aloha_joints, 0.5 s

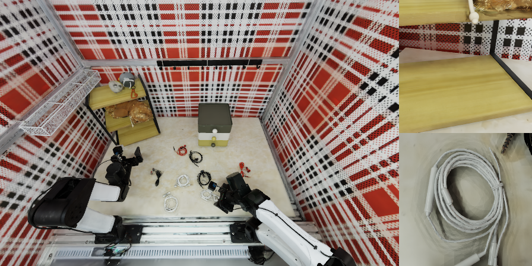R joints 30 48 20 -35 -19 -32, 142 -159 47, 21 50 -84, 91 -41 -2, 62. L joints -1 90 12 74 -10 -3, 371 324 139, 99 15 -8, 15 -99 3, 87. Camera -51 -69 794, 64 0 -77, -1 -100 -1
[-0.015, 1.575, 0.204, 1.296, -0.171, -0.044, 1.00, 0.520, 0.829, 0.341, -0.610, -0.335, -0.560, 0.71]

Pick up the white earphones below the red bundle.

[-0.015, 1.575, 0.204, 1.296, -0.171, -0.044, 1.00, 0.542, 0.908, 0.256, -0.416, -0.307, -0.518, 0.71]
